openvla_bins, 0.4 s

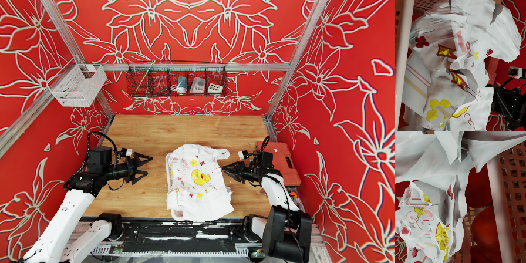R 137 182 793, -86 -4 51, 37 64 67, 29. L -218 151 722, 78 -4 63, 37 -78 -50, 87. Camera 871, 0 -65 -76

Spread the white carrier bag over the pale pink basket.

154 94 125 127 133 123 82 128 128 128 128 128 128 241
